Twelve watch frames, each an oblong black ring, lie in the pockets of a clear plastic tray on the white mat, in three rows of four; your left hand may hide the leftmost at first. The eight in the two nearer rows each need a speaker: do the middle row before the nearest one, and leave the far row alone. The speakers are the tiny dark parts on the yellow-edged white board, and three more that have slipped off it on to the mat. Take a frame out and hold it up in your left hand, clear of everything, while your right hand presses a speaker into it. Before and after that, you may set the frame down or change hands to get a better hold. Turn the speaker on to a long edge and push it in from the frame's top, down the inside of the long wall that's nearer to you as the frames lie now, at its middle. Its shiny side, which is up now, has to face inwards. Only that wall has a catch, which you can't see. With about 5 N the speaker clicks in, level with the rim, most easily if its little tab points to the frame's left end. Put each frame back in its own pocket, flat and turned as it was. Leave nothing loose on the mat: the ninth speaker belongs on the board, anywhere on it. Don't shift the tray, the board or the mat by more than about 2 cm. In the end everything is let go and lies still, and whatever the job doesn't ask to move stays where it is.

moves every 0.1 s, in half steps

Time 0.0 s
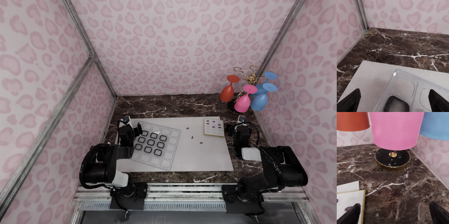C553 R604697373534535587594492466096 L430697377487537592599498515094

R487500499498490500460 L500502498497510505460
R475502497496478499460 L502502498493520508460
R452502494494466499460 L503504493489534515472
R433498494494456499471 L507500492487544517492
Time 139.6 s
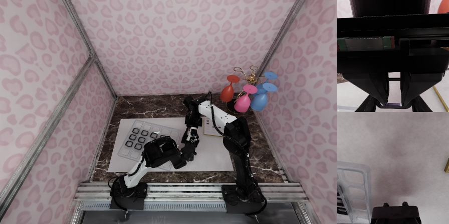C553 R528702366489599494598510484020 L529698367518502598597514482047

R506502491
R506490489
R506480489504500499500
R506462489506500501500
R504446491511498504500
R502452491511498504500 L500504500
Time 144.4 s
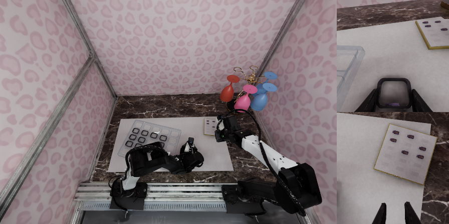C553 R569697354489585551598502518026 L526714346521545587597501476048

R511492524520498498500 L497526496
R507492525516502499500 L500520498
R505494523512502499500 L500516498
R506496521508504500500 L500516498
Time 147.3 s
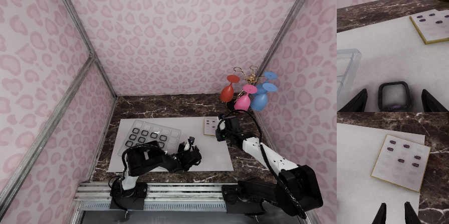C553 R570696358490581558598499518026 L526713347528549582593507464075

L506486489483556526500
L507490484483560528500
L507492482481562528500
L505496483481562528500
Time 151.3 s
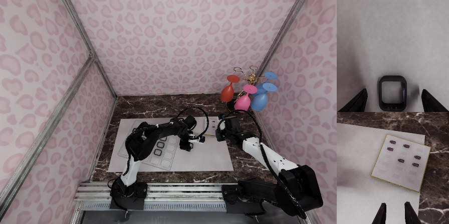C553 R570696358490581558598499518027 L527717346533594490478497402075

L498500500500500502460
L498500500500500502460
L498500500500500500460
L500500502500500500462
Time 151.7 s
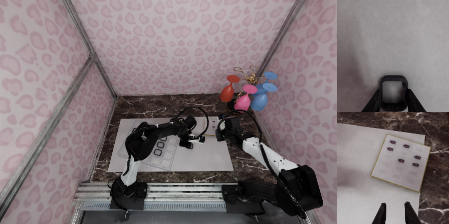C553 R570696358490581558598499518027 L527717346533594490478497402037

L500500502500500500464
L500500502500500500464
L500500502500500500464
L500482502
L500466502
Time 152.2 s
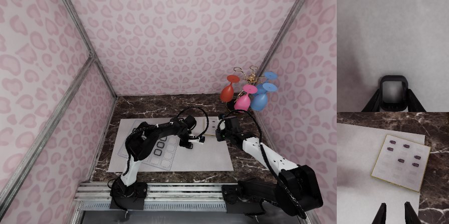C553 R570696358490581558598499518027 L527717346532594489478496402037

L488440502
L474420503504502499490
L446424505504504499490
L428428509507506496490
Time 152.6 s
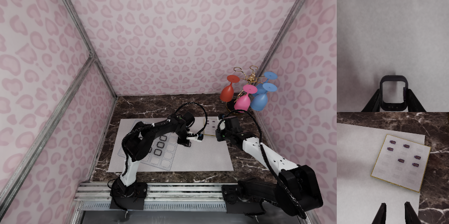C553 R570696358490581558598499518027 L522710348531594489478496402037

L422442508507506494490
L412468500504508497490
L411484494502510500490
L417490495504512497490
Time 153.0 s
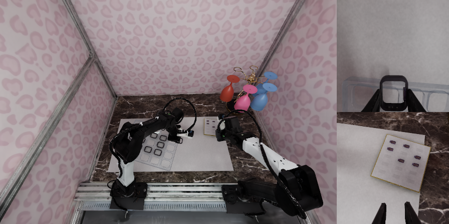C553 R570696358490581558598499518027 L508706350531595491478498403037

L418488497504512497490
L418484499505512495490
L422484498505512495490
L420486496505512495490
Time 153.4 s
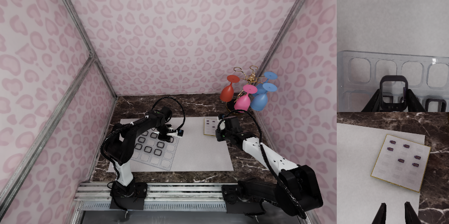C553 R570696358490581558598499518027 L494706352531595491476499403037

L419488494505514495490
L421490494505514497490
L421490494505514497490
L421490494504514497490
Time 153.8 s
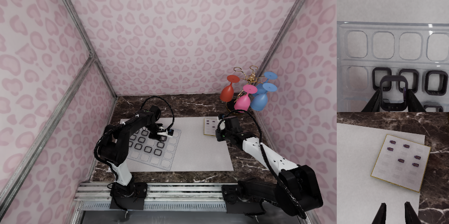C553 R570696358490581558598499518027 L480706355532595492473501404037

L430490490503514495490
L438492488503512495490
L448494484501512496490
L456492485502512498490
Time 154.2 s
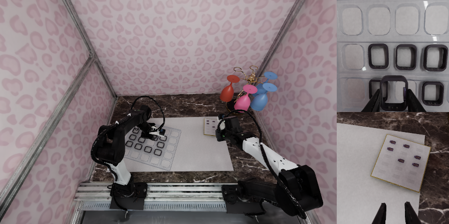C553 R570696358490581558598499518027 L469706356532594493471503404037

L470492484502510498490
L480498482500508498490
L486504481500506498490
L486506482
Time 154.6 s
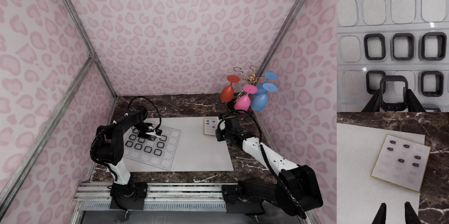C553 R570696358490581558598499518027 L465707356532594492468503405037

L487508484
L492504489
L496508491
L502512491
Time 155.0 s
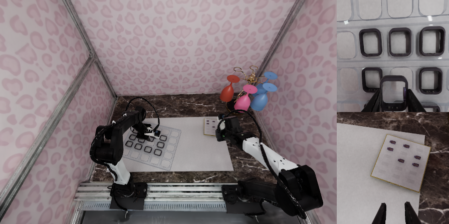C553 R570696358490581558598499518027 L463708356532594492468503405037

L504516491
L504514491
L502510491
L504508491
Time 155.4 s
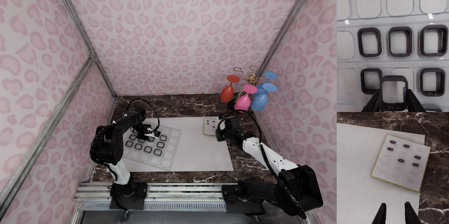C553 R570696358490581558598499518027 L463709356532594493467504406037

L504506489
L504506489
L504506489
L502504491
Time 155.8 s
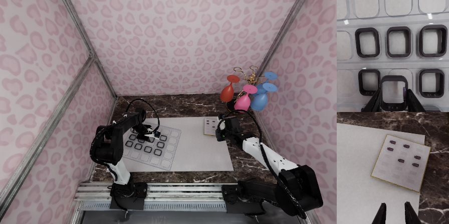C553 R570696358490581558598499518027 L463710355532594492467504406037

L503500495
L504498497
hold
hold
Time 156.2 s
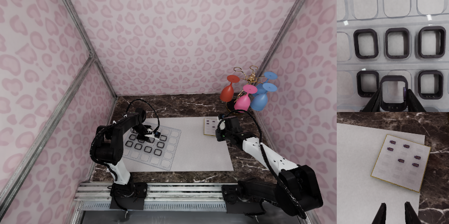C553 R570696358490581558598499518027 L463710354533594492467503406037

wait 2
L498502498498500500490
L496506499
L497510496496500501490
L497514495494500501490
L497518495492500500490
L497522495492500500490
L497522495492500502490
L497518495492500502490
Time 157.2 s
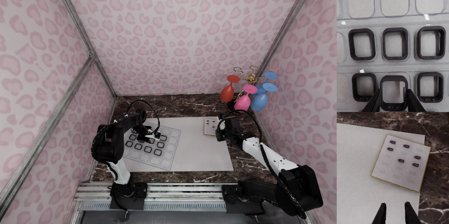C553 R570696358490581558598499518027 L463712354533594489467501406037

L497516495492500502507
L497518495492500502500
L497518495492500502500
L497516495492500502500
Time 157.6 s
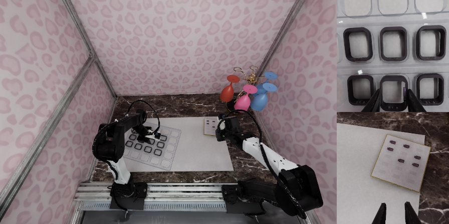C553 R570696358490581558598499518027 L463714353533594487467499406037

L497514496
L497510496
L498508498
L498506498
L498506498
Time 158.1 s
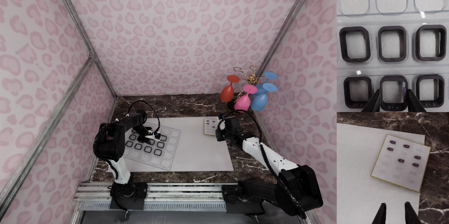C553 R570696358490581558598499518027 L463715353532594486467497406037

L498504498
hold
hold
hold
hold
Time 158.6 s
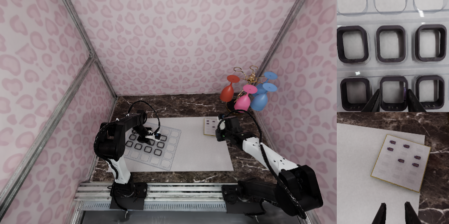C553 R570696358490581558598499518027 L463716352532593485467496406037

hold
hold
hold
hold
hold
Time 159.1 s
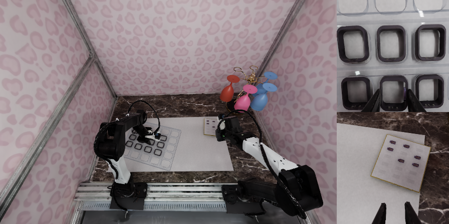C553 R570696358490581558598499518027 L463715353532593485467496406037

L498500500500500500514
L498500500502500500511
L498500500502500500506
L500502500
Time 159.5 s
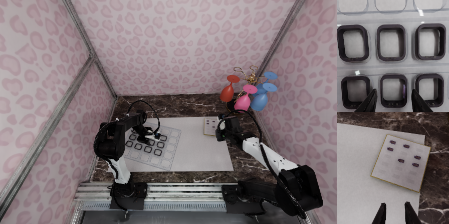C553 R570696358490581558598499518027 L462715353532593485467496406048

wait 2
R501506512508506500500 L500488502504500499500
R501510524516512501500 L501472506506500499500
R503520544525518501500 L524454499506498499500
R505534554529524500500 L545436493508498498500
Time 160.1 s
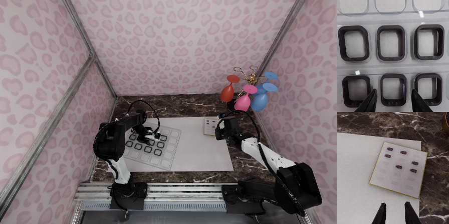C553 R570697362493577563599499513027 L463713352532594485467497406048

R504528548524520499500 L548436494508498498500
R504520556529520500500 L563458487506496499500
R505514564533522501500 L570484483502492498500
R505518564533522501500 L572498481500490498500
